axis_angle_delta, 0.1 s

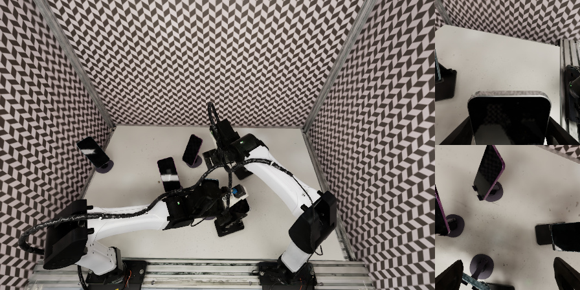R 357 -59 237, 49 22 -84, 43 -90 1, 98. L 182 -130 191, 27 -82 -50, -95 -31 -1, 71. Camera -96 -47 869, 63 0 -78, 1 -100 1

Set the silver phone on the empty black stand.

right position: 0.0 0.0 0.0; rotation: 0.81 -0.02 0.58 0.1; gripper: 9.8
left position: -0.1 0.1 -2.4; rotation: 0.90 0.34 0.27 1.8; gripper: 6.0
